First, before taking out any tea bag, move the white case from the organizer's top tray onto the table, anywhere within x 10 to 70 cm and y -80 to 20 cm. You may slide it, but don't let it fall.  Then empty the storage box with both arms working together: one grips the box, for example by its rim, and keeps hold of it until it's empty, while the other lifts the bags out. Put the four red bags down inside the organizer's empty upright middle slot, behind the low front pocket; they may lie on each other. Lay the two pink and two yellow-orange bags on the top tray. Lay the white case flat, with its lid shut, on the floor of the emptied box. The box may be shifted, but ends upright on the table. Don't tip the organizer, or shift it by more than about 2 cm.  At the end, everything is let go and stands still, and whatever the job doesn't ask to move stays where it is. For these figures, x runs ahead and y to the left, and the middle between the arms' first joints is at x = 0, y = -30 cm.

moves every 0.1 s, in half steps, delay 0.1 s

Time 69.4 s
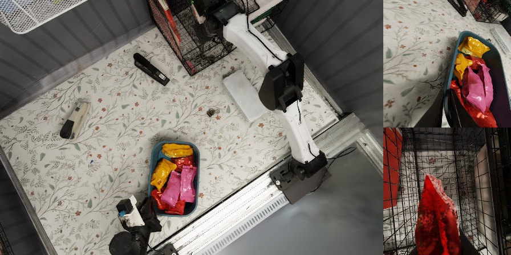C581 R513686372492588547588485544026 L464679218507565575593468519009

R505498496
R505498496
R501498494
R511478483498498496500
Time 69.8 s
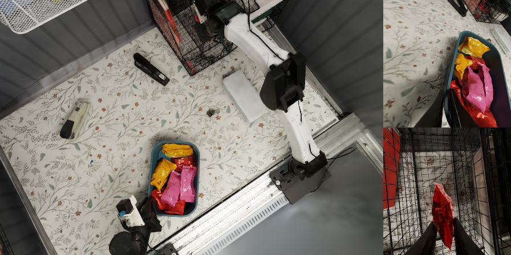C581 R513686373492588547588485544025 L464679218507565575593468519009

R518458471496498495500
R530432460496500495500
R538412451497504493500
R541382438501506494500
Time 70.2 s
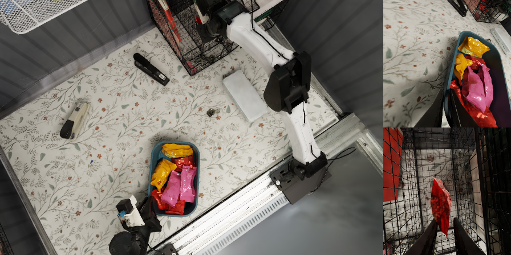C581 R516681368493589545588484545025 L464679218507565575593468519009

R540358433508506495500
R532352411508496495500
R518354391507486497500
R505402349489462491507
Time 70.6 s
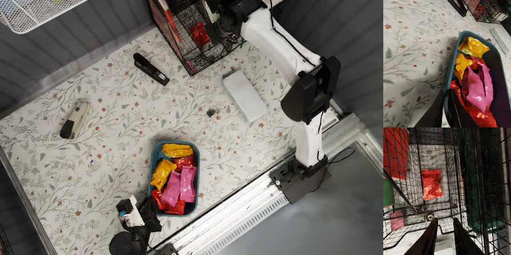C581 R522663355496589545586480546025 L464679218507565575593468519009

R499448317473440483507
R480482306462418481511
R463494307457404482508
R444490319459394491510
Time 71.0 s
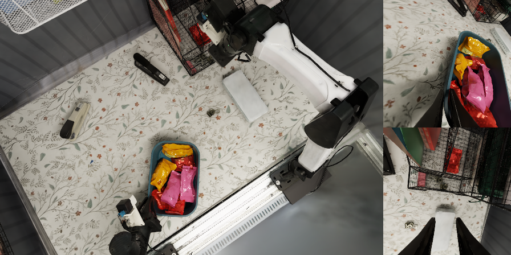C581 R521657327493595529563482576038 L464679218507565575593468519009

R438486324457388497506
R437482329457386504508
R435478332459386510505
R428476337460386519508
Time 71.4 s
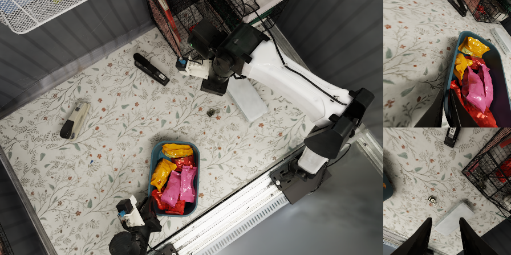C581 R513657301487599501512500599049 L464679218507565575593468519009

R424480339457386523505
R422492338455386526508
R422498338455386531505
R425498333455388538508
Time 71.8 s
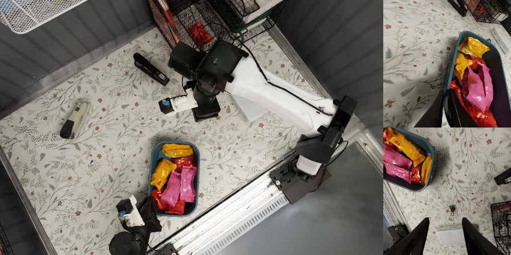C581 R501656279483595475456515589058 L464679218507565575593468519009

R426494331454390544506
R427492330454394551510
R430494329453398556507
R450520332451410547500
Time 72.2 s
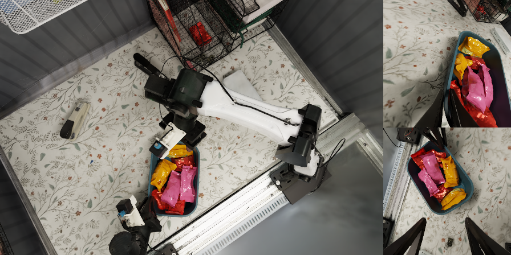C581 R490658255486585449414515548070 L464679218507565575593468519009

R464542338452422536500
R479552371458442521500
R488554403468460510500
R496530443475480506500
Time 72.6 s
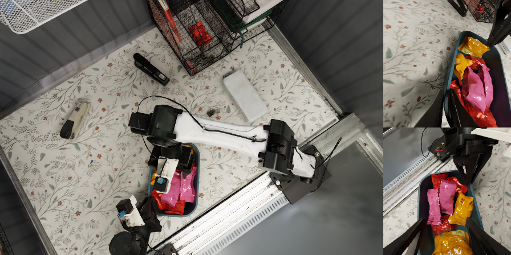C581 R486667235498573432401509512070 L464679218507565575593468519009

R497506470483492504500
R497492482486498503500
R497490486488500500500
R499490487489500498500
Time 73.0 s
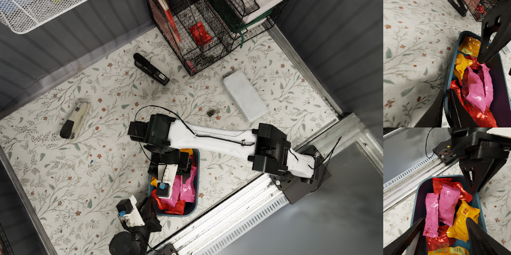C581 R485669233499571429401507508070 L464679218507565575593468519009

R499492487489500498500
R500492488492500497500
R503496492493500496500
R503496495
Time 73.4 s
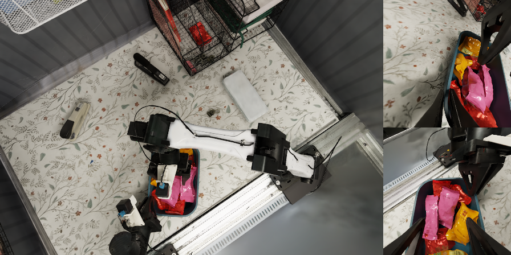C581 R485669231499568427401507508070 L464679218507565575593468519009

R502498497
hold
hold
hold
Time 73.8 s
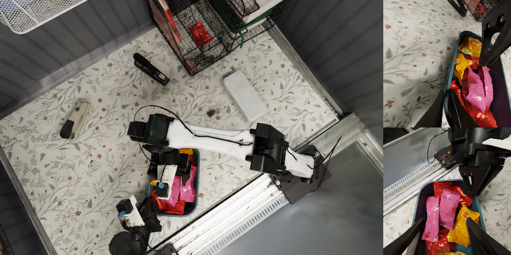C581 R485668231500567426401509508070 L464679218507565575593468519009

hold
hold
R499512509501518498500
R499522516501536494500
R500532514501542494500
